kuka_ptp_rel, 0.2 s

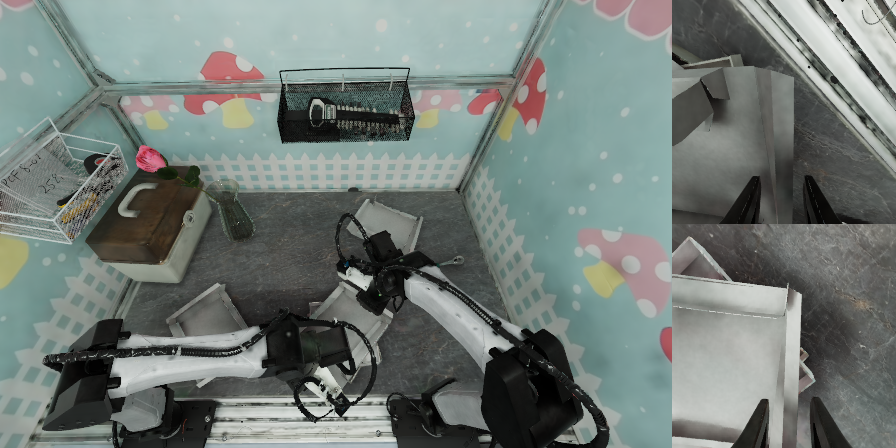R joints 26 80 56 -50 -10 -31, 250 -158 103, 17 26 -95, 83 -56 -1, 29. L joints -78 99 73 -55 -6 60, 92 -25 87, 12 -11 -99, -69 71 -16, 28. Camera -53 -79 796, 62 0 -78, 0 -100 0

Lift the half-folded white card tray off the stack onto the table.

R: PTP_REL {A1 -0.06, A2 0.17, A3 0.21, A4 -0.08, A5 -0.17, A6 -0.04}
R: GRIP(21.0)
L: PTP_REL {A1 -0.05, A2 -0.13, A3 -0.20, A4 0.23, A5 -0.05, A6 -0.23}
L: GRIP(21.2)
